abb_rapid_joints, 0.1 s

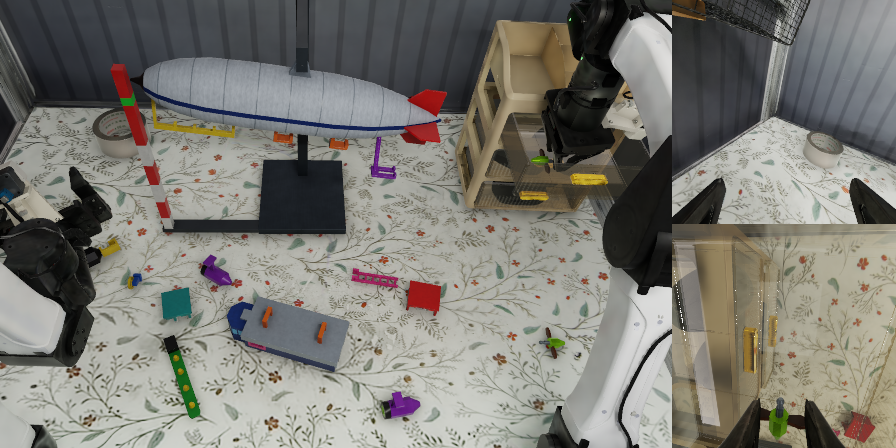R joints -8 117 120 -83 7 81, 418 -377 191, 16 -13 -98, -99 -4 -16, 29. L joints -3 97 16 84 -29 -10, 376 368 152, 90 44 3, 42 -89 19, 88. Camera -122 2 696, 63 -6 -78, -4 -100 5
T_ROB_R: MoveAbsJ [-7.6,116.9,120.3,-82.8,6.6,80.7], vmax, fine, tool0;
T_ROB_R: g_MoveTo 28.6;
T_ROB_L: MoveAbsJ [-2.8,97.5,15.9,83.9,-28.7,-9.7], vmax, fine, tool0;
T_ROB_L: g_MoveTo 87.8;

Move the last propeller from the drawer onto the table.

T_ROB_R: MoveAbsJ [-7.6,116.4,117.2,-80.1,6.6,80.3], vmax, fine, tool0;
T_ROB_R: g_MoveTo 28.8;
